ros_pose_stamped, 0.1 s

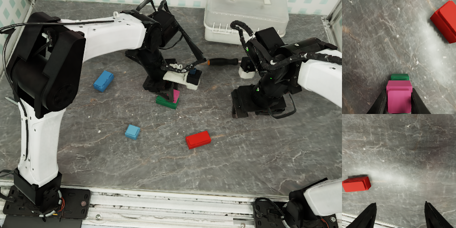R 235 -180 103, 11 10 -99, 23 -97 -8, 67. L 313 19 51, -12 -41 -91, -96 29 0, 30. Camera -130 15 700, 50 0 -87, 6 -100 3
right_pose: {position: {x: 0.2352, y: -0.1800, z: 0.1032}, orientation: {x: -0.991, y: -0.112, z: -0.060, w: 0.046}}
right_gripper: {position: 0.0672}
left_pose: {position: {x: 0.3130, y: 0.0193, z: 0.0513}, orientation: {x: 0.581, y: -0.785, z: 0.130, w: 0.173}}
left_gripper: {position: 0.0303}

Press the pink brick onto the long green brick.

right_pose: {position: {x: 0.2351, y: -0.1801, z: 0.1030}, orientation: {x: -0.991, y: -0.113, z: -0.061, w: 0.045}}
right_gripper: {position: 0.0682}
left_pose: {position: {x: 0.3129, y: 0.0188, z: 0.0435}, orientation: {x: 0.582, y: -0.785, z: 0.126, w: 0.173}}
left_gripper: {position: 0.0000}
